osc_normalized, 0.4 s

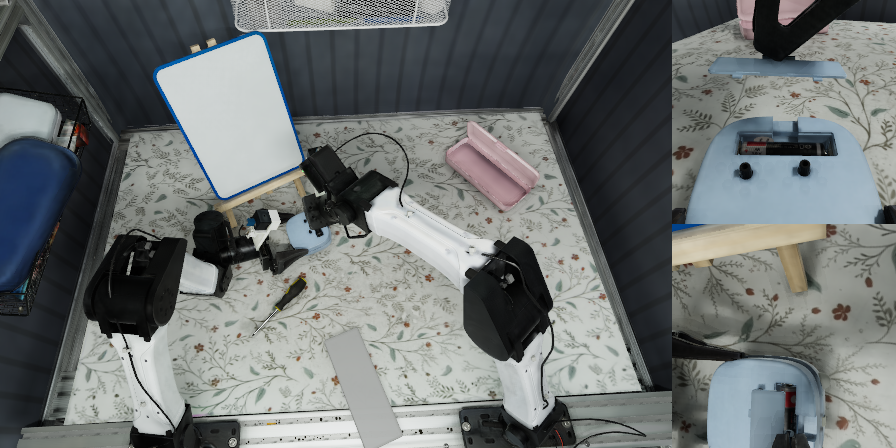R 422 37 110, 42 30 -85, 33 -93 -16, 0. L 399 97 42, 31 -94 -16, -95 -32 0, 88. Camera 19 10 836, 45 0 -89, -5 -100 -2

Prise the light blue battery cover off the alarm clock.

[0.009, 0.005, 0.019, 0.015, -0.005, 0.001, 1.00, 0.001, 0.002, -0.002, 0.000, 0.006, -0.005, -0.59]
